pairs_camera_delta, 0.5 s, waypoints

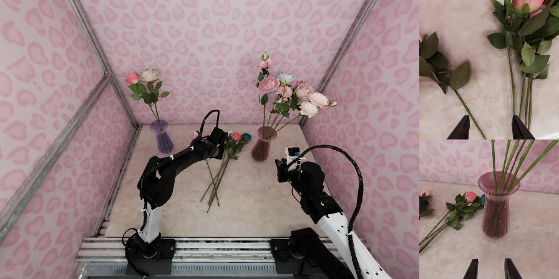R 307 95 753, -15 -46 87, 99 -14 10, 25. L 34 67 940, 17 12 98, 95 23 -20, 44. Camera 885, -2 -64 -77

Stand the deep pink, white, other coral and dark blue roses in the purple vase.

R: position x=+0 y=+0 z=+0 grip=+1 | L: position x=+40 y=+67 z=+12 rotation rx=-19.1 ry=-2.1 rz=+7.9 grip=+1
